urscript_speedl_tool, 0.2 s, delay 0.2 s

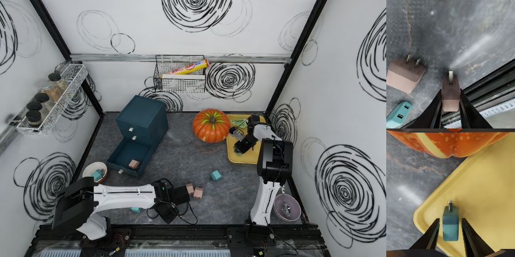R 267 844 550, -20 97 17, 74 4 67, 41. L -107 851 209, 0 100 1, 73 0 -69, 27. Camera 887, 1 77 64, 100 -1 0

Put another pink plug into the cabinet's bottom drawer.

speedl(in_tool([0.029, -0.074, -0.096, -0.12, 0.25, 0.15]), a=5) # right
rq_move(112) # right
speedl(in_tool([0.000, 0.000, -0.027, -0.06, 0.07, 0.00]), a=5) # left
rq_move(255) # left
